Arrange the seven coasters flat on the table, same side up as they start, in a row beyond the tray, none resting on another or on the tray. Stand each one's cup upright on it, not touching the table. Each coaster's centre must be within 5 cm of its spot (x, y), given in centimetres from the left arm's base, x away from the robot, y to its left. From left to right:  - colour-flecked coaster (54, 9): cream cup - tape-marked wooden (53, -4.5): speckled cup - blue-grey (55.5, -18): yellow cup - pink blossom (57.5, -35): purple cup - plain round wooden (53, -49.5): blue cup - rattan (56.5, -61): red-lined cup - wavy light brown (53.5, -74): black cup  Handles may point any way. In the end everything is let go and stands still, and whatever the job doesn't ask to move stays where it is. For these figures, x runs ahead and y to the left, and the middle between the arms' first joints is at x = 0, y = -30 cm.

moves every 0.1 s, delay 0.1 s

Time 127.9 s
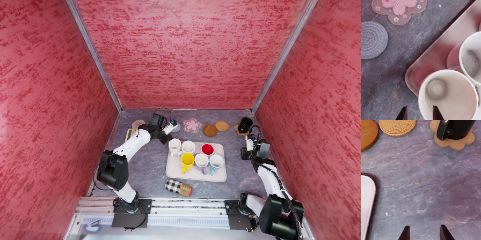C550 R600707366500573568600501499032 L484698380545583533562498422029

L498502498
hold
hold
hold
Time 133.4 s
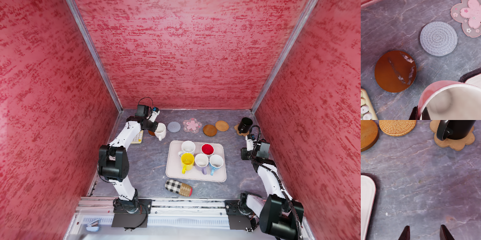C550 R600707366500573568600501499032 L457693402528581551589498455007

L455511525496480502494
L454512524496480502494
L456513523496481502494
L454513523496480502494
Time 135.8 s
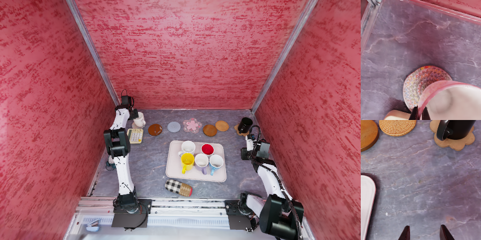C550 R600707366500573568600501499032 L409707432489585551596496527007

L489508504502497504494
L489510501500497504494
L489510500500497504524
L489509499499497503524
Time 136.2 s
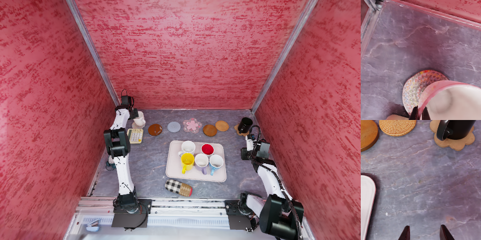C550 R600707366500573568600501499032 L409706433489584554596496527009

L490509498499497503518
L492512494496498502500
L494506492495498502500
L494501490494498501500
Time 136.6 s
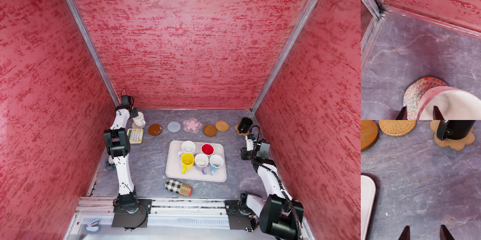C550 R600707366500573568600501499032 L407705436487581557596496528029

L497489483494498501500
L499479476494498501500
L501481470493498501500
L502483470494499501500
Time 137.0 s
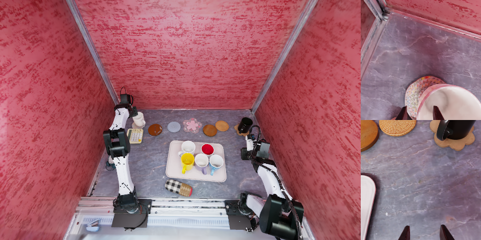C550 R600707366500573568600501499032 L408700434486581557596496529029

L501495475493499501500
L501510479491499501500
L500520483490499501500
L500523484490499501500
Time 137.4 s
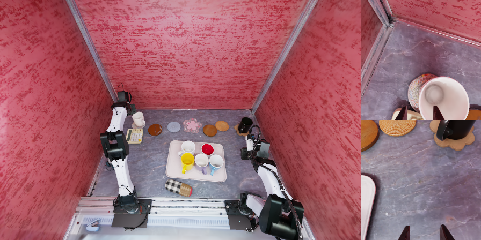C550 R600707366500573568600501499032 L408691431485579560596496529029

L500521485490499500500
L500518487491499501500
L500514489493500500500
L500511492495500500500
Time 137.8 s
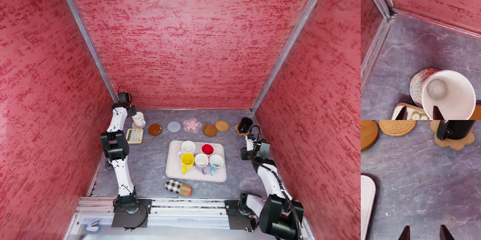C550 R600707366500573568600501499032 L408694429485581556595497530029

L500509495496500500500
L500504498
hold
hold
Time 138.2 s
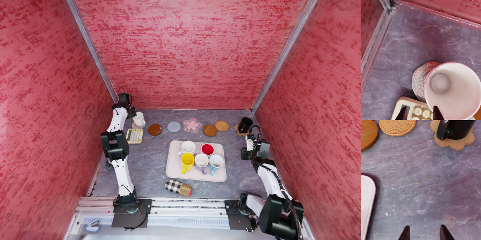C550 R600707366500573568600501499032 L408697427485584552595499530029

L500500503
L500500503
L500500503
L500500503
L500500503
L500501502
L500502502
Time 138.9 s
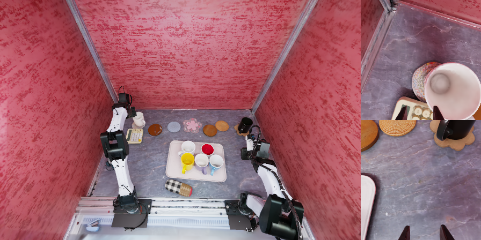C550 R600707366500573568600501499032 L408696427484584553595498530029

L500502501
L500502501
L500502501
L500502501
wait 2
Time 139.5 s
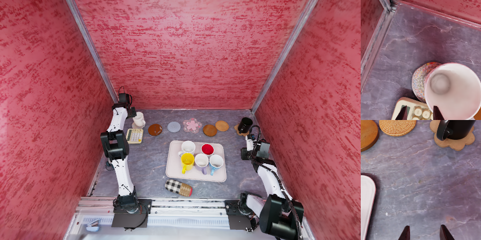C550 R600707366500573568600501499032 L408697427485584552595499530029

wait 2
L506496497501501500500
L513494493500503500500
L524491486500504500500
L535487479499506500500
